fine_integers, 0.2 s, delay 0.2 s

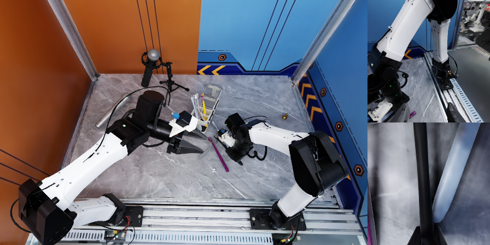R 252 -176 14, 0 0 -100, 63 -77 0, 14. L 164 0 317, -25 -95 -21, -97 25 1, 42. Camera -98 44 849, 53 1 -85, 2 -100 0
25228,-17641,1421,29573,10562,68,1383,16439,33,31667,11542,-14819,9255,4171

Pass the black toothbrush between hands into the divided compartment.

25085,-16055,8469,30344,11183,3869,0,16467,49,31664,11545,-14818,9254,4214
